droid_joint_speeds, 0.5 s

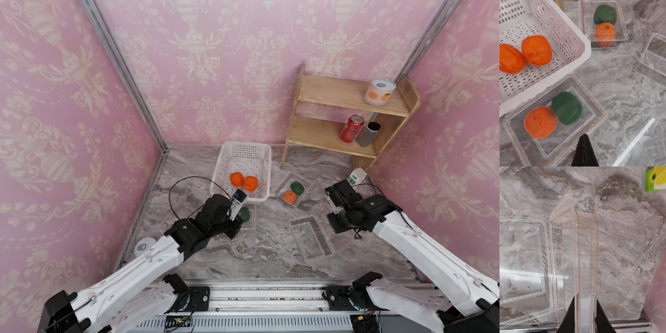R joints 24 67 56 -67 18 6, 217 -265 150, 30 -21 -93, 23 -93 28, 13. L joints -41 60 41 -26 0 0, 233 106 165, 54 -47 -70, -65 -76 1, 0. Camera -53 66 798, 63 0 -77, 0 -100 0

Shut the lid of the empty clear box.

[0.56, 0.27, 0.12, -0.23, 0.50, 0.57, 0.90, 0.00, 0.00, 0.00, 0.00, 0.00, 0.00, 1.00]
